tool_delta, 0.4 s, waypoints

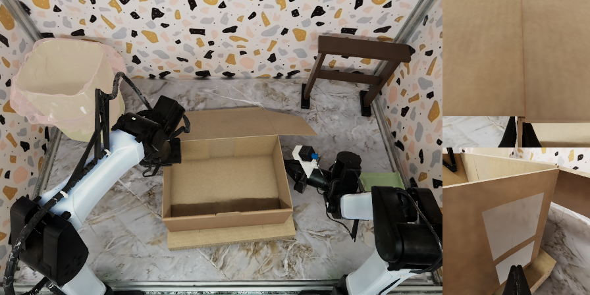R 176 768 371, -83 22 51, 53 1 85, 0. L -157 712 360, -3 97 26, 100 1 8, 4. Camera 850, 0 87 48, 100 0 0

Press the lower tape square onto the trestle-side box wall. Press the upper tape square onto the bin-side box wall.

R503492506503500501501 L500511500500499501496
